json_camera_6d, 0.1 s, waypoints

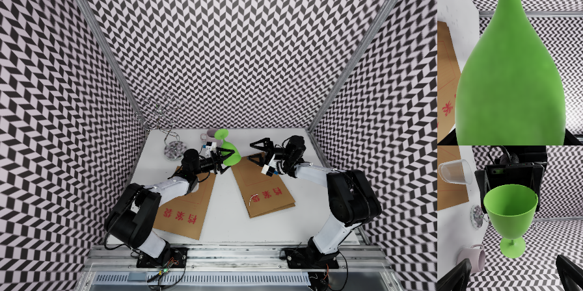R 149 30 711, -100 -6 6, -1 -64 -76, 93. L 57 55 692, 95 -25 20, -1 -64 -77, 81. Camera 798, -1 -63 -78
{"right": {"position": [0.149, 0.030, 0.711], "rotation": [-0.084, 0.763, -0.641, -0.008, -0.644, -0.765], "gripper": 0.093}, "left": {"position": [0.057, 0.055, 0.692], "rotation": [-0.322, -0.727, 0.606, -0.005, -0.639, -0.769], "gripper": 0.081}}

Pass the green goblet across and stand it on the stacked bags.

{"right": {"position": [0.149, 0.031, 0.713], "rotation": [-0.085, 0.765, -0.639, -0.011, -0.642, -0.767], "gripper": 0.094}, "left": {"position": [0.059, 0.056, 0.696], "rotation": [-0.307, -0.729, 0.612, 0.001, -0.643, -0.766], "gripper": 0.070}}
